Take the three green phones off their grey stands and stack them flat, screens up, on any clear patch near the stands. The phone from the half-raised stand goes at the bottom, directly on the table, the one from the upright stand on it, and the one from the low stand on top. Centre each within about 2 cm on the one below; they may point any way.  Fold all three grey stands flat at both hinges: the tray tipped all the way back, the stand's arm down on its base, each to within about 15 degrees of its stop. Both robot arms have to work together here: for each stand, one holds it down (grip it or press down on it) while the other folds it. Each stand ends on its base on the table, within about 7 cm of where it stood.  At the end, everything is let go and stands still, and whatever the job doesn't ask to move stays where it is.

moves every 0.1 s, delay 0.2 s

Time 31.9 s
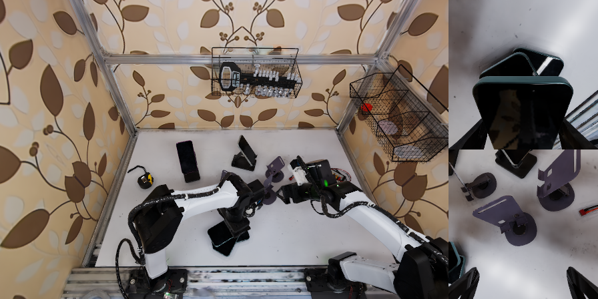C549 R562690364462578549591522535093 L508704332495600497549500413071

L496501498
L498501499
L498501499
L498501500
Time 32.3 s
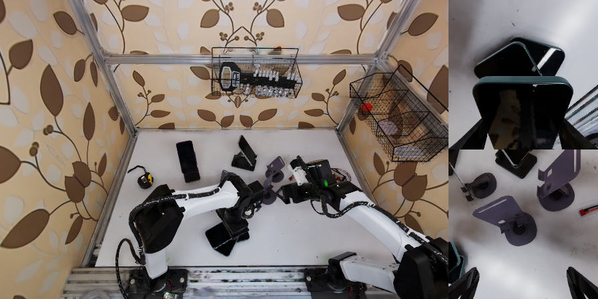C549 R562690364462578549591522535093 L506704331492600495549500413071

L499501500
L499501500
hold
hold
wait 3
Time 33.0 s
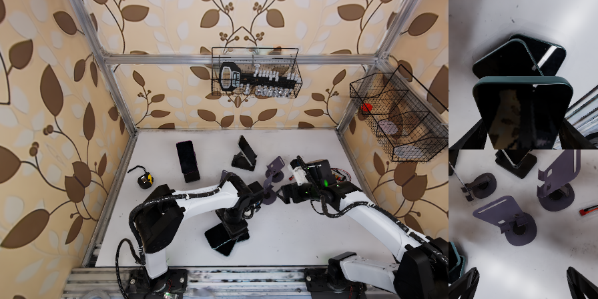C549 R562690364462578550591522535093 L506704331491599495549500413071

L507508503501500499490
L514516506502500498490
L515522506
L513525505
L507522502501501500490
L503518501500501500490
L503512501
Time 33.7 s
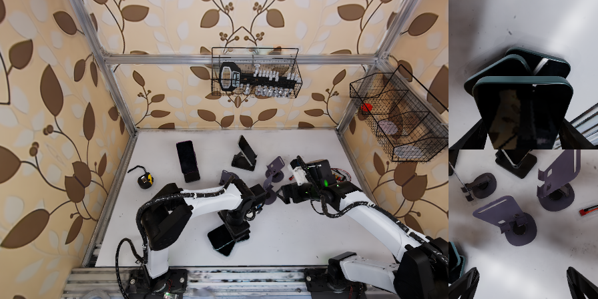C549 R562690364462578550591522535093 L508710331491599495549500413071

L503508501
L504504502
L503504501
L502504501
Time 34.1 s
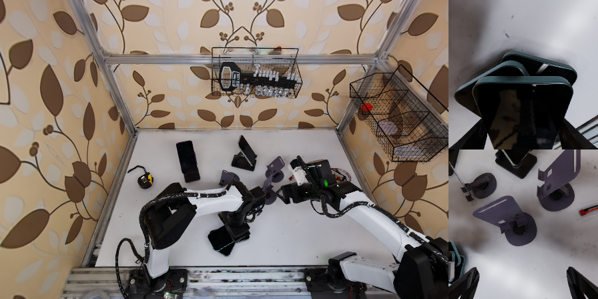C549 R562690364462578550591522535093 L508713331491599495549500413071

L502504500
L501503500
L501503500
L500502500
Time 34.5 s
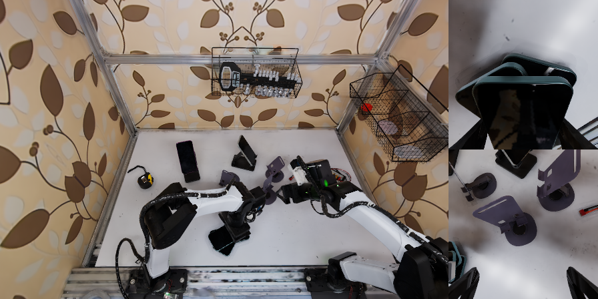C549 R562690364462578550591522535093 L508713332492600495549500413071

L500502500
hold
L500502500
hold
hold
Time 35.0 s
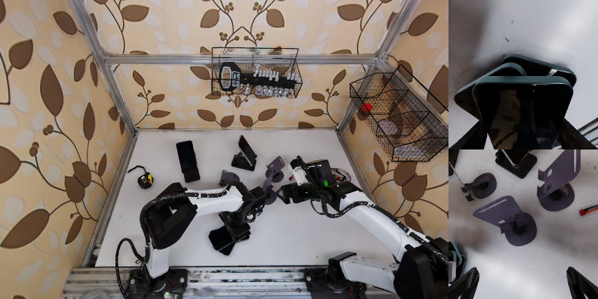C549 R562690364462578550591522535093 L509713332492600495549500413071

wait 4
R492495509510493501489 L500500500500500500516
R485490519520487501489 L500499500500500500516
R477494523529480501494 L501482501501501499515
R473501522532475500500 L502461503503501498500
R473510516529475499500 L506449509508506495500
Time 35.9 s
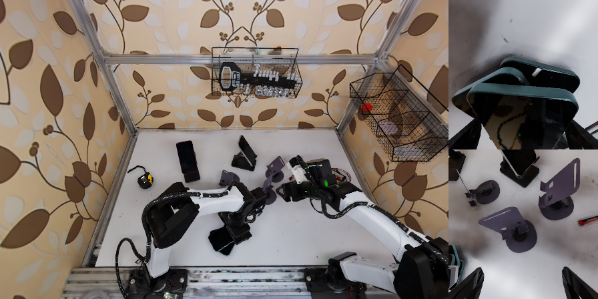C549 R560688367459573555589519542083 L508715331491599494549500413085

R474511514526476498500 L509442516513511492500
R480512507518482499500 L507447520520519490500
R486514501510487499500 L505454522525526490500
R491509498506492500500 L511455527532533488460
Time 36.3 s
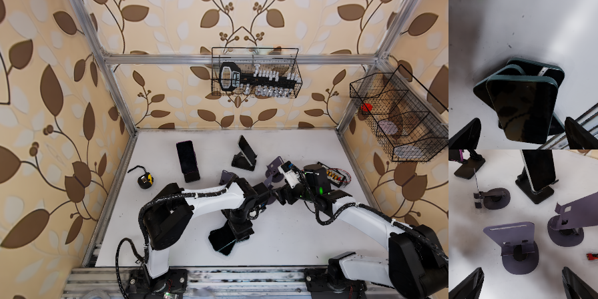C549 R554695372448561559577505563083 L511705334495600502541504409086

R493505496504494500500 L517454531536538487460
R495503495503495501500 L528453539538541484460
R495504495502496501500 L537452544539542482460
R496505494501496501500 L547460550538543483463
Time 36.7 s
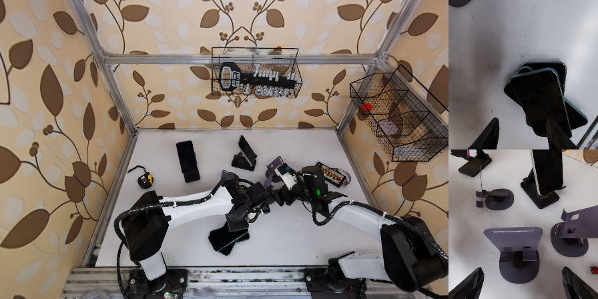C549 R553696373446559560575502566083 L512698339506597523512523403042

R496506494501497501500 L553467555538544484484
R497505495 L553471554539543483500
R497502497 L553475547539543482500
L547480534538542483500
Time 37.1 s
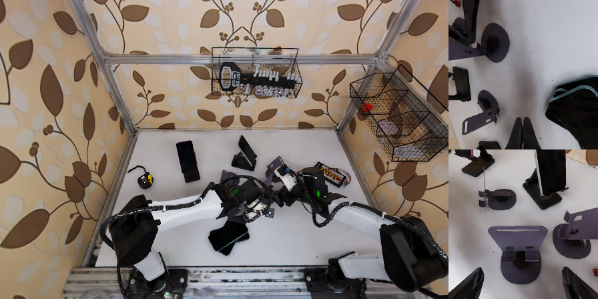C549 R553697372444558559573502568083 L521695350530586542476549416000

L544480527537540481500
L538482521533535482500
L534484519529530482500
L532489520522521484500
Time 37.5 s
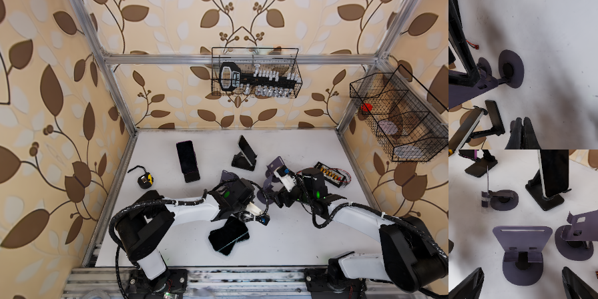C549 R552697371443557559573501569083 L529704359554572544450570449000

L531493522517514486500
L526495520511508489500
L520494517507503491500
L517480516506501490500
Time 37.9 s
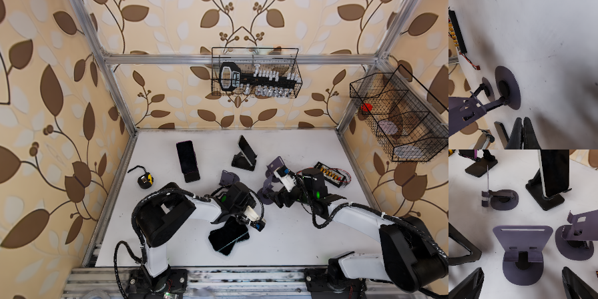C549 R552697371443557559572501569083 L533714362563567540444574464000

L516473514506501489500
L513474511505501491500
L512473511505500491500
L511473511505500491500
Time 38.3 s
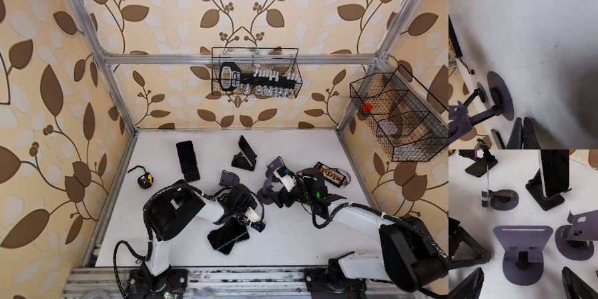C549 R552697371443557559572501569083 L535718364564566540444575465000

L511473511505500491500
L511474510504500492500
L509477508504500493500
L507481506503500494500
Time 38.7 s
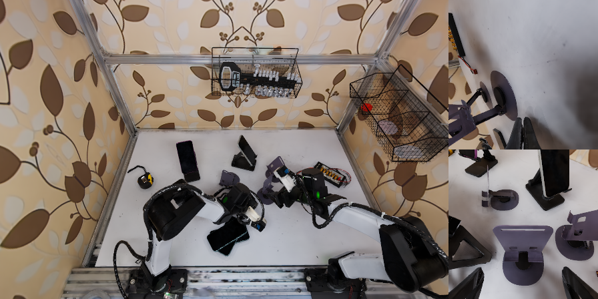C549 R552697371443557559572501569083 L536716365565564541446577466000

L503487503502500496500
L502490502
L501493501
L500497500
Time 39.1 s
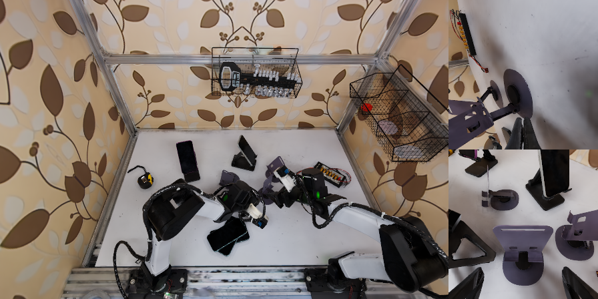C549 R552697371443557559572501569083 L538713366568560542449580469000

hold
hold
hold
R496502508501502499500 L503502504
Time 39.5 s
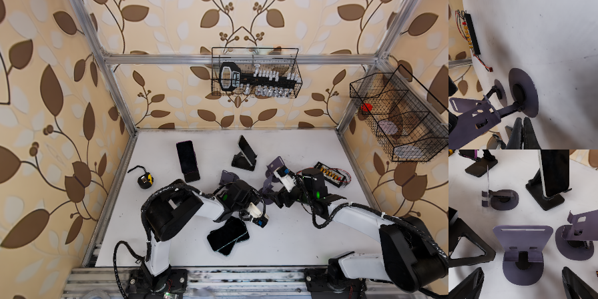C549 R552697371443557559572501569083 L538711367569559543450581469000

R491503517503504500500 L507504508
R487506521503503500500 L509507509
R486503525505503501500 L508516508499499501500
R487498525506503502500 L504526504498499503500
R486495524505502502500 L505526504498500503500
